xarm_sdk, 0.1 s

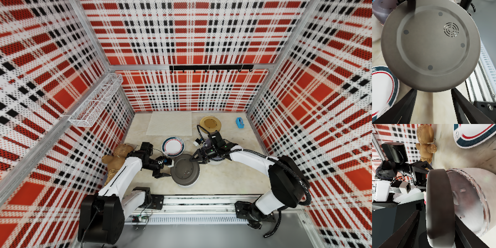R 203 47 157, -35 87 -35, 14 -32 -94, 52. L 158 184 106, 5 -74 -67, -100 -6 0, 65. Camera -49 62 796, 64 6 -77, 8 -100 -1
right.set_servo_cartesian([202.7, 46.8, 156.7, -110.6, -0.5, 22.2])
right.set_gripper_position(479)
left.set_servo_cartesian([158.5, 183.9, 106.4, -179.7, -48.2, -86.7])
left.set_gripper_position(600)

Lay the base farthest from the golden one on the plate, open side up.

right.set_servo_cartesian([199.5, 44.9, 157.2, -110.2, 0.3, 22.6])
right.set_gripper_position(474)
left.set_servo_cartesian([158.8, 184.8, 106.4, -179.8, -47.7, -86.7])
left.set_gripper_position(609)
